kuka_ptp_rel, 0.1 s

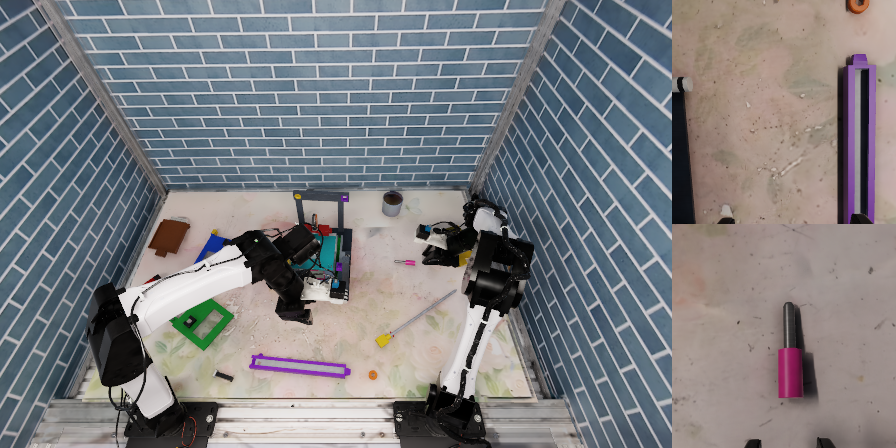R joints -19 128 99 -68 -37 -102, 410 -345 53, 11 60 -80, 98 -18 0, 27. L joints -51 101 90 -66 16 43, 199 -14 163, -9 -34 -94, -99 11 5, 54. Camera -120 -86 875, 63 1 -78, 0 -100 -2

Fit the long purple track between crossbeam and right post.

R: GRIP(27.9)
L: PTP_REL {A1 -1.03, A2 -0.04, A3 -0.99, A4 0.06, A5 -0.86, A6 -0.75}
L: GRIP(55.3)
